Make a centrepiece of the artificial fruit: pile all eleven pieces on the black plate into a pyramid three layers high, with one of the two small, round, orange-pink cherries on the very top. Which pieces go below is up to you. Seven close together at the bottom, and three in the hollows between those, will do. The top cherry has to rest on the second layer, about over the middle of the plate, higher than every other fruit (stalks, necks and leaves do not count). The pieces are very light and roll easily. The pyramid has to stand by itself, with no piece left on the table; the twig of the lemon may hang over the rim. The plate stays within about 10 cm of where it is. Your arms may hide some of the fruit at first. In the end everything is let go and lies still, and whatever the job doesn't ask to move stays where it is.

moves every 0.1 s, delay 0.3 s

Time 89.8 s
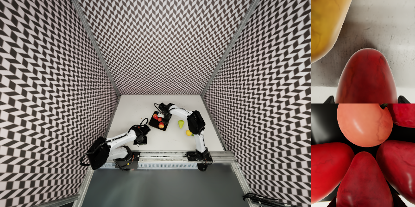C551 R526710356499600499553501585047 L466716307499600499600501503066

R505509498499502497509 L500501500500501500495
R504508498499502498500 L500500500500501500494
R504506498 L500500500500500500494
R502504499 L500500500500500500494
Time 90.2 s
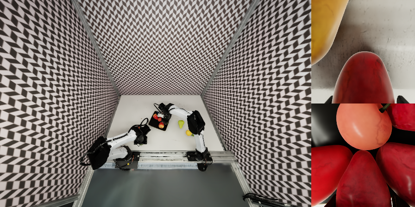C551 R526710357499600500553501585052 L466717308500600500600500503064

L500500500500500500494
L500500500500500500494
L500500500500500500494
L500500500500500500494
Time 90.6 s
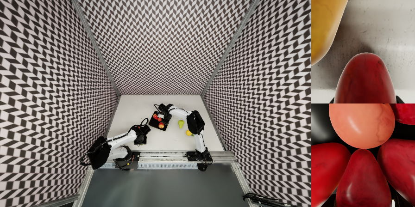C551 R527712356501600499554500584057 L466717308500600500600500503055

L500500500500500500495
L500500500500500500495
R501488500 L500476500500500500507
R501475500 L500453500
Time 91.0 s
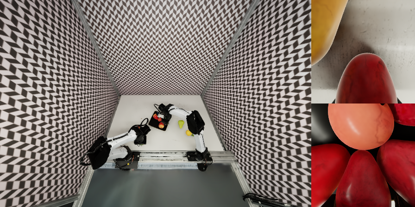C551 R527712356501600499554500584057 L466717308500600500600500503051

R502464501500507500504 L504439507502508498500
R504453502501514501500 L506438511503515497500
R513459500501520501508 L506457515501520500500
R523466498501523500506 L508472521500522501500
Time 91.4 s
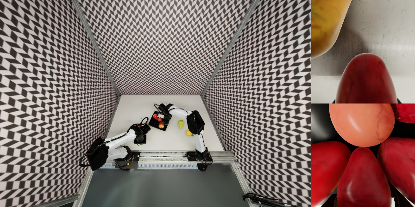C551 R527711356502600498554501584057 L468710309501600502600499502051

R524471498501520501500 L509484521500519501500
R529474499502521501506 L515486526501519499500
R530477499502521501505 L519485530503520498500
R528479498502519501500 L521484532504518497500
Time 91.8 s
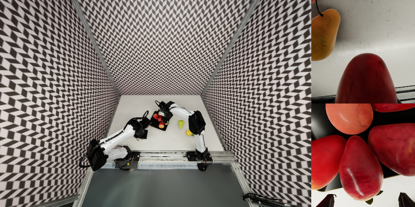C551 R529704356502600498567501574065 L471696316504600505599497485051

R528479499503520502506 L523485535505519496500
R529479500503521502506 L524485537505520495500
R526480500503519502500 L523487535505518495500
R527480502504520502500 L526488537506519495500
